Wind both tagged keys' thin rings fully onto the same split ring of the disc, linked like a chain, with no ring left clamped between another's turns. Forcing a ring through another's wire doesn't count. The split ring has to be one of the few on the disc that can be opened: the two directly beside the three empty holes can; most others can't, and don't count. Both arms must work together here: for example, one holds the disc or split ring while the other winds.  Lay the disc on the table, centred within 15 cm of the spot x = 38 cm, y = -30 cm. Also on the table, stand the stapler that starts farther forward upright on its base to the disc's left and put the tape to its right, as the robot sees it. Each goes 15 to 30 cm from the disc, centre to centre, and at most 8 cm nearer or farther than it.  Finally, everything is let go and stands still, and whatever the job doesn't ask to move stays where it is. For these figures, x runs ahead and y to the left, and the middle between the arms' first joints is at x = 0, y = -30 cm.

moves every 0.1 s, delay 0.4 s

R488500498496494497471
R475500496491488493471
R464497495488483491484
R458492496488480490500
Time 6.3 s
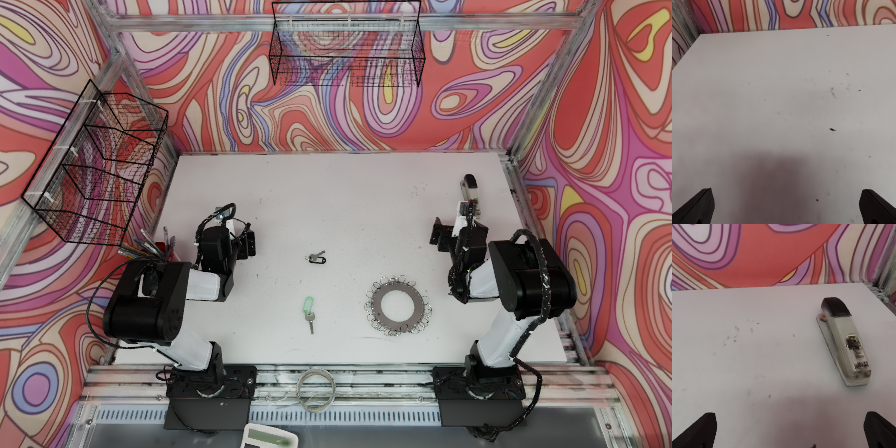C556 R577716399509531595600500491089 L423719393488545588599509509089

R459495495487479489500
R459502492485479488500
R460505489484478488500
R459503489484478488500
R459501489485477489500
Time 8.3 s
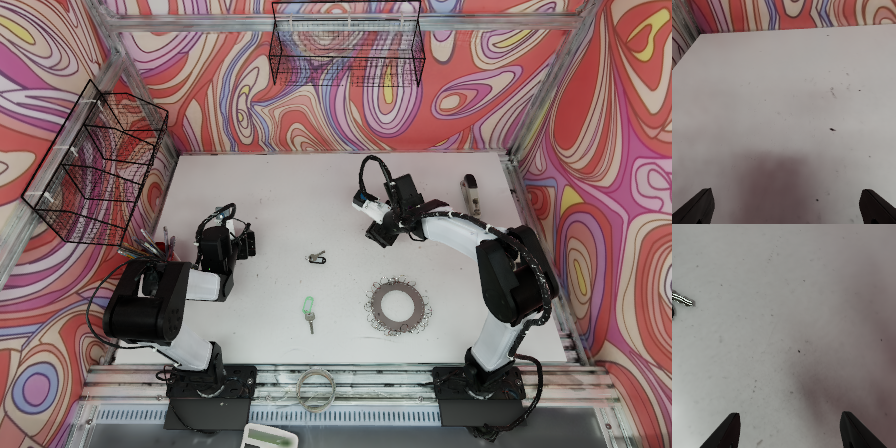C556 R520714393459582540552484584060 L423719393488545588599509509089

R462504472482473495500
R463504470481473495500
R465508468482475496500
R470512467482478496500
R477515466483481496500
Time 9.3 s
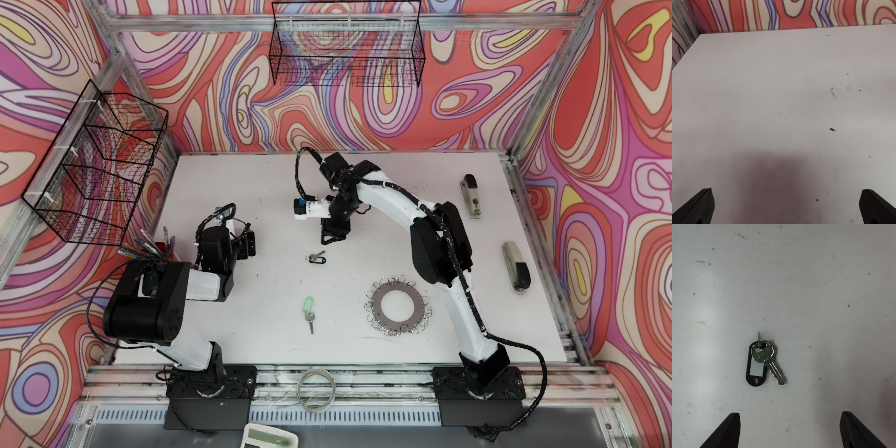C556 R487717389457590493496506600060 L423719393488545588599509509089

R493512483493496499500
R493511485493497499500
R493509486494497500500
R493507488495497500500
R493507488495498501500
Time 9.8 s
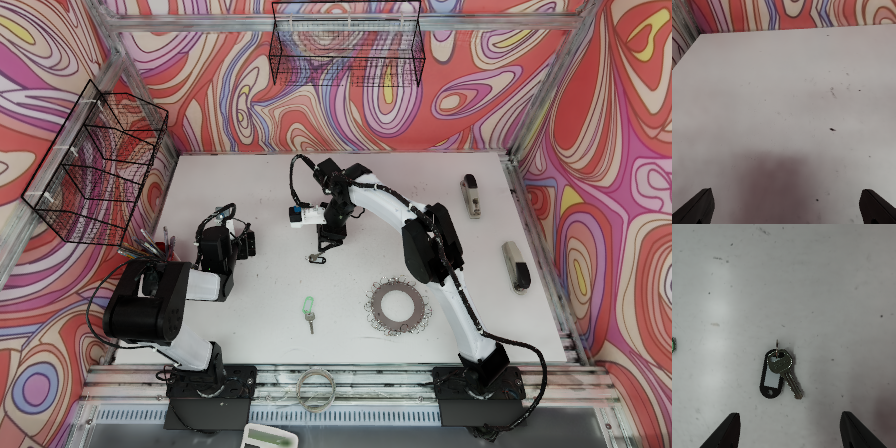C556 R485721385459590487492511599060 L423719393488545588599509509089

R495505489495498501500
R496504489495498500500
R498504489494498500500
R499504488494498500500
R499503488494498500500
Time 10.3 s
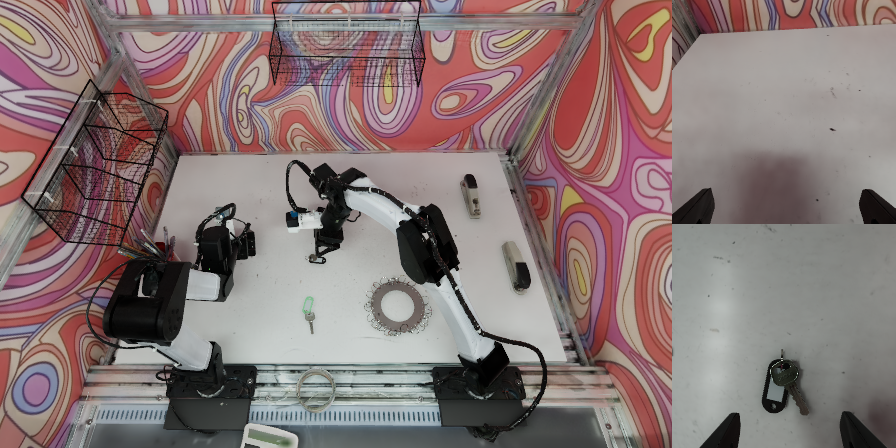C556 R483724384460590485490512599060 L423719393488545588599509509089

R499502488494498500500
R499502489495499499500
R500501492496499499500
R501500495
R501499498
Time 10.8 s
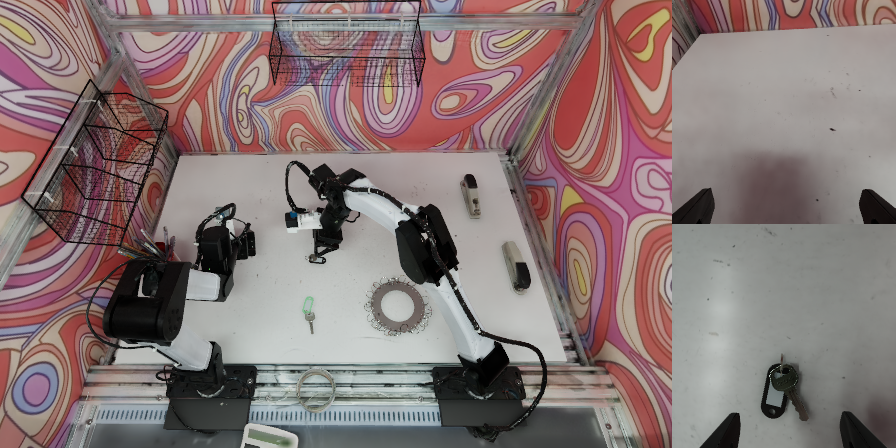C556 R482724384459590484489513599060 L423719393488545588599509509089

hold
hold
hold
hold
hold
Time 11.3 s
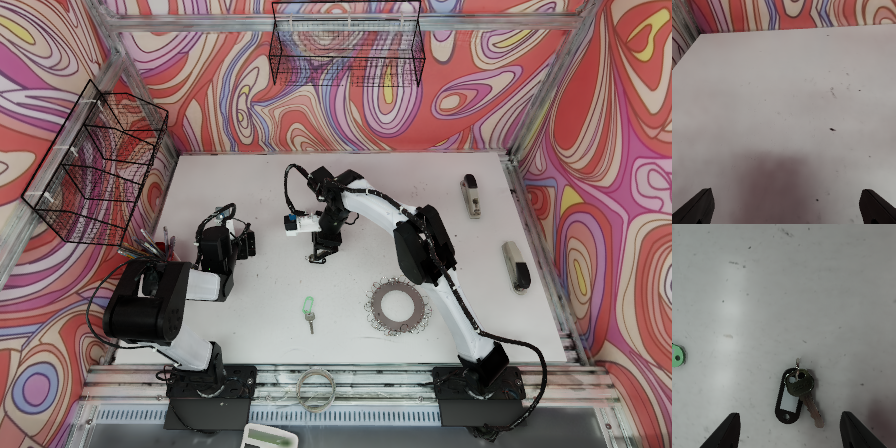C556 R482725381460589480488517598060 L423719393488545588599509509089

R496504501501502497460
R492509501501503494460
R488513501501504492475
R490517499501504490495
R496515499501505490500
R501513500501505492500
R502511502501504494500
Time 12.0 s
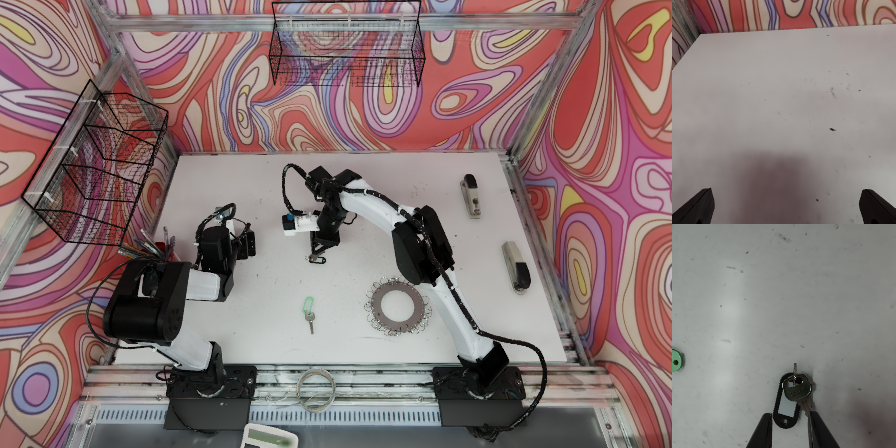C556 R480725382460590480489516598020 L423719393488545588599509509089

R502510502502503495500
R500512502502503496500
R499512501502502497500
R499513501502502497500
R500513501501502497500
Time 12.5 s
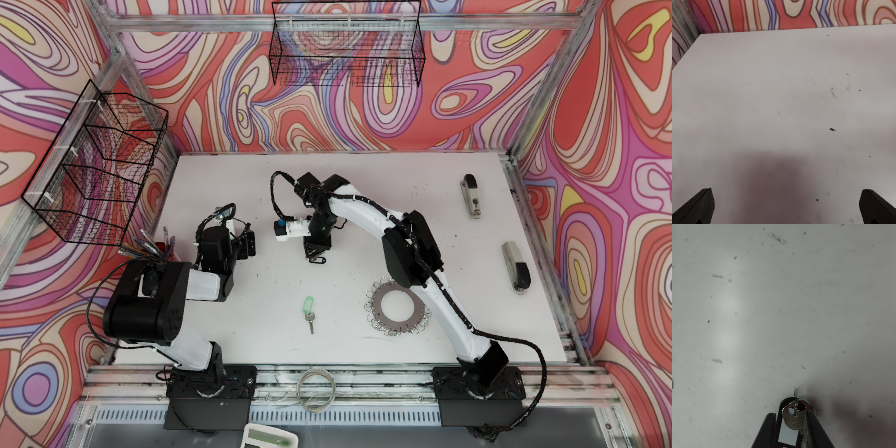C556 R477729380466592481492517598016 L423719393488545588599509509089

R502513501501502496500
R503512501501502497500
R502509501501501497500
R502508501501501497500
R502506501501501497500
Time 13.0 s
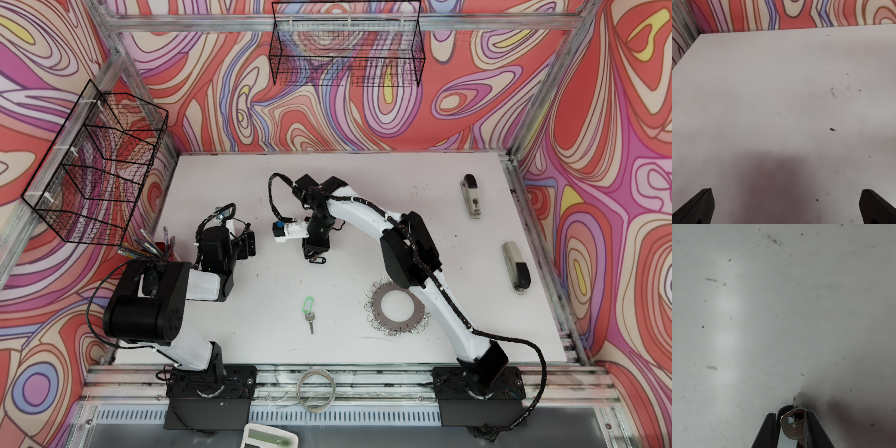C556 R476731380466592482493517598016 L423719393488545588599509509089

R502505501
R501503501
R501502501
hold
hold
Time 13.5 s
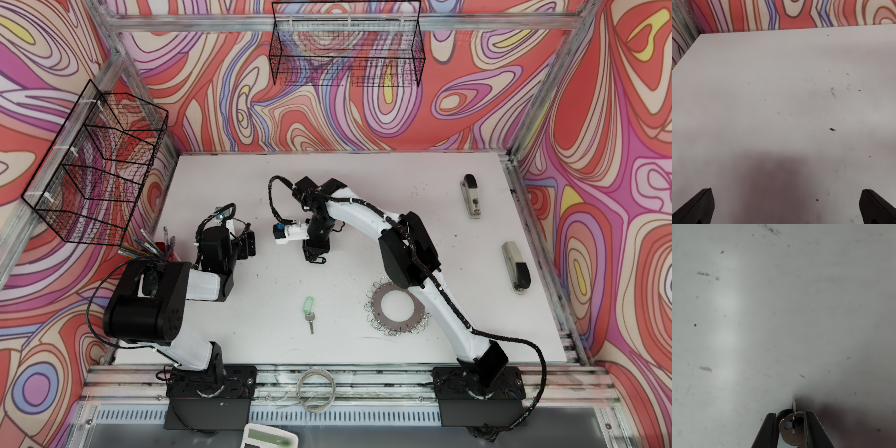C556 R476733380468593482494517598016 L423719393488545588599509509089

hold
hold
R499499501
R499499501
R499498502500500501483
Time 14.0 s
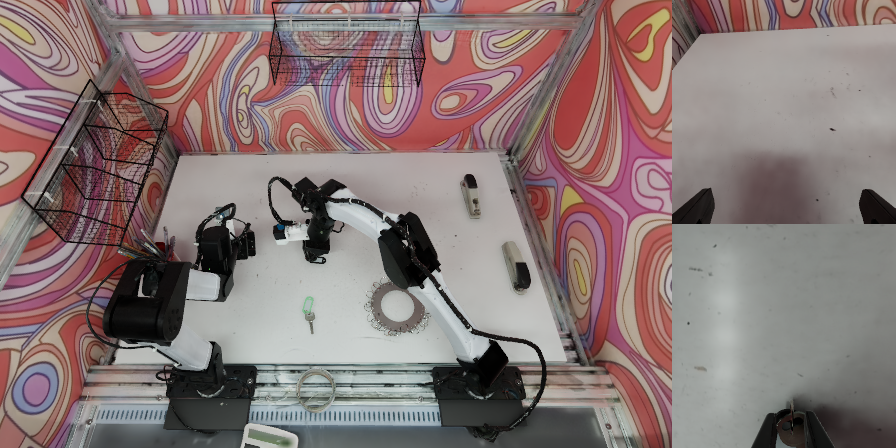C556 R477734380469593482494517598016 L423719393488545588599509509089

R500497501500500501483
R499496501
R500496501
R499496501
R500496501
R499497501
R500497501
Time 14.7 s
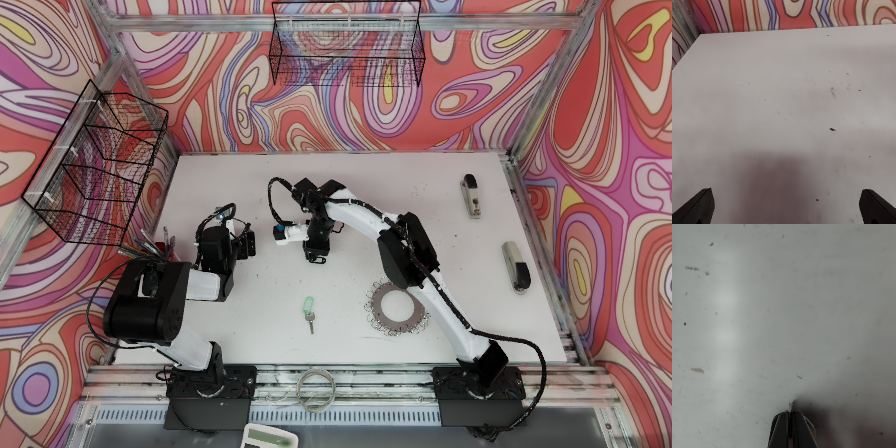C556 R476734381469593482494517598002 L423719393488545588599509509089

R500497501
R500497501
R499497500
R499497500
R499498499
R500498499
R500498499
hold
hold
hold
R500499499500500500514
R500499500500500500508
R500499500500500500505
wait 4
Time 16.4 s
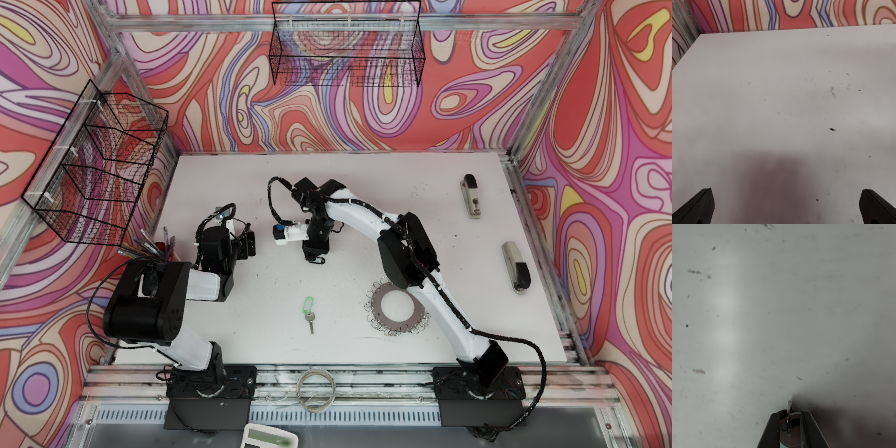C556 R476734381468593482494517598010 L423719393488545588599509509089

R501498500
R501498500
R501498500
R501498500
R501498500
R501498500
R501498500
R501498499
R500498499
R500498500
R499497501
R499497501
R499497501
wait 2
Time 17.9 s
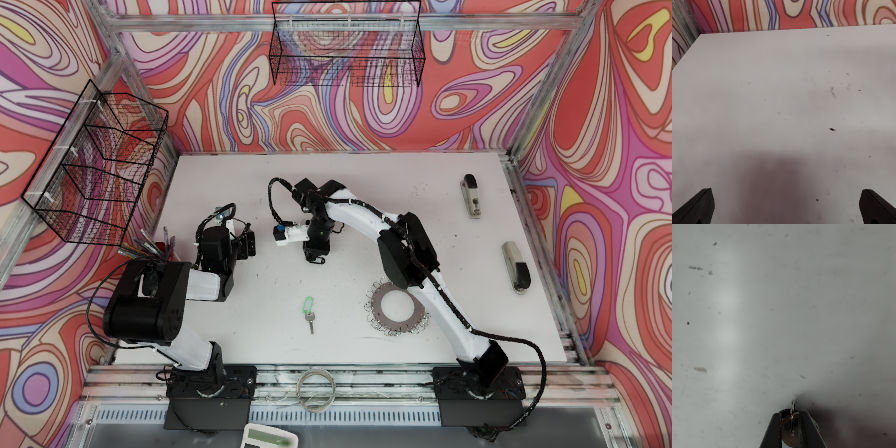C556 R477734380469593481494518598009 L423719393488545588599509509089

hold
R500500500501500500490
R500500500501500500490
hold
hold
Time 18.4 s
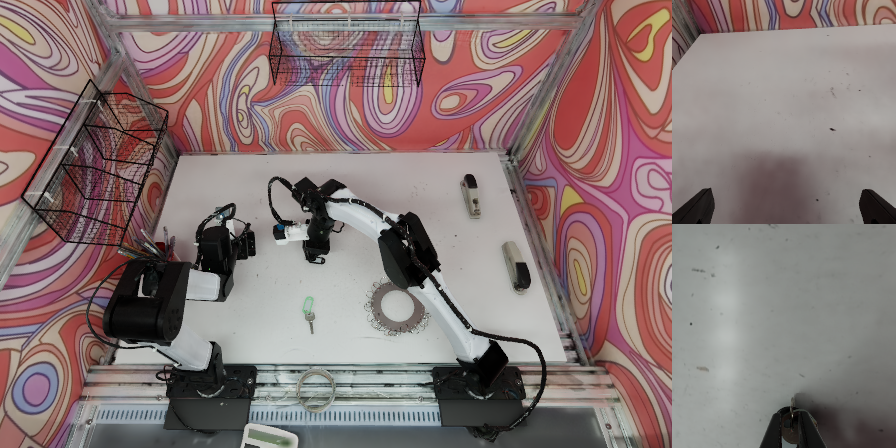C556 R476733380469593482494517598009 L423719393488545588599509509089

hold
hold
hold
hold
hold
